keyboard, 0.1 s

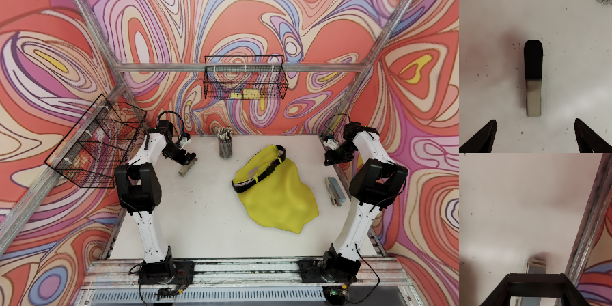R 519 692 504, 1 99 14, 98 -3 17, 49. L -251 682 524, 15 96 26, 87 -1 -48, 84. Camera 795, 0 77 64, 100 0 0

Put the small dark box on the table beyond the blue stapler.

R> w1 x10
